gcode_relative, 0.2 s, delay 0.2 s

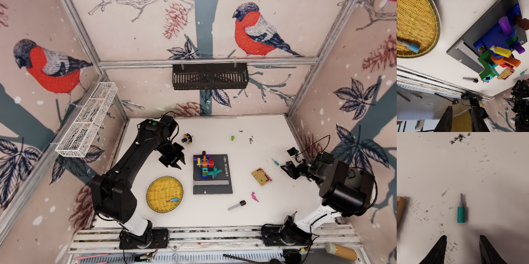R 326 -404 44, 62 35 -70, 51 -86 1, 36. L 248 141 216, -11 -41 -90, 72 -66 22, 22. Camera -119 63 883, 64 0 -77, -2 -100 -1

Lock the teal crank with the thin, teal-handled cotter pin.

T1 G91 G1 X4.4 Y2.5 Z-5.1 A0.4 B0.0 C-0.2 S35.9
T2 G91 G1 X0.0 Y0.0 Z0.0 A0.0 B0.0 C0.0 S21.5
